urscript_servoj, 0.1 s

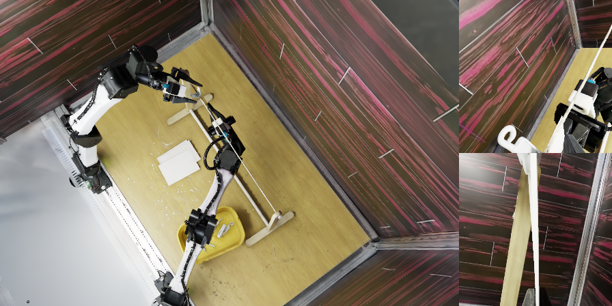R joints 32 157 142 54 -52 20, 485 153 319, 0 93 38, 98 -8 19, 1. L joints -2 109 142 -56 45 41, 452 167 469, 63 -73 -29, -77 -50 -40, 47. Camera 261 -276 1675, 13 19 -97, 82 -58 0
servoj([0.5540, 2.7409, 2.4733, 0.9404, -0.9117, 0.3559]) # right
rq_move(251) # right
servoj([-0.0394, 1.9072, 2.4715, -0.9719, 0.7844, 0.7238]) # left
rq_move(122) # left

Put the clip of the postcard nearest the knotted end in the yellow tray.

rq_move(255) # right
servoj([-0.0403, 1.9184, 2.4744, -0.9898, 0.7815, 0.7295]) # left
rq_move(134) # left
